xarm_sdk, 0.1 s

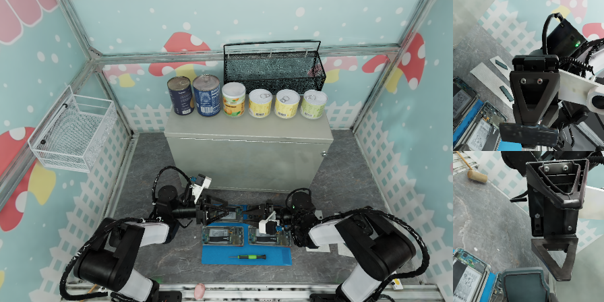R 234 -5 149, 0 100 -7, 75 5 66, 26. L 254 68 175, 6 -100 -2, -71 -6 70, 77. Camera -91 35 908, 62 3 -78, 2 -100 -3
right.set_servo_cartesian([234.2, -4.5, 149.5, 95.9, -48.4, 175.5])
right.set_gripper_position(240)
left.set_servo_cartesian([254.2, 68.3, 175.1, 91.9, -45.3, 1.8])
left.set_gripper_position(704)

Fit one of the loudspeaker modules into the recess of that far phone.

right.set_servo_cartesian([236.0, 1.6, 169.7, 90.0, -44.9, 180.2])
right.set_gripper_position(202)
left.set_servo_cartesian([241.6, 66.9, 174.7, 89.7, -45.1, 0.8])
left.set_gripper_position(705)
